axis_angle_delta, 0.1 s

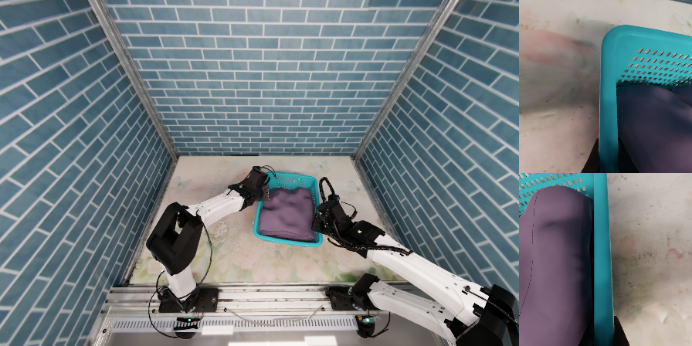R 252 -186 132, 61 6 -79, -20 -95 -23, 13. L 399 34 117, 58 -31 -76, -14 -95 28, 13. Camera -56 60 799, 64 -1 -77, -1 -100 1

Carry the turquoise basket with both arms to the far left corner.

right position: 2.1 3.5 4.6; rotation: 0.22 -0.81 0.54 4.5; gripper: 0.0
left position: 1.2 3.7 5.5; rotation: 0.11 -0.95 0.28 3.4; gripper: 0.0
